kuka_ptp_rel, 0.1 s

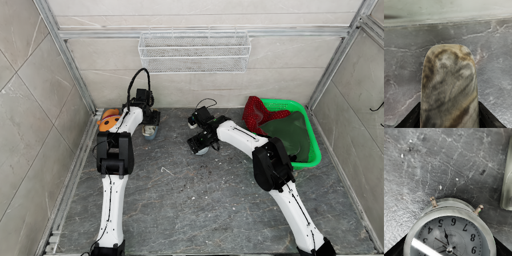R joints 35 145 123 -44 0 0, 487 25 34, 33 23 -92, 55 -83 0, 86. L joints -4 145 126 -39 1 1, 618 261 54, 52 -4 -86, -8 -100 0, 62. Camera -118 61 860, 65 0 -76, -1 -100 -1

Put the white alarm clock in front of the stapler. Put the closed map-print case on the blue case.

R: GRIP(44.8)
L: PTP_REL {A1 0.07, A2 0.00, A3 0.00, A4 0.02, A5 0.04, A6 0.06}
L: GRIP(21.5)
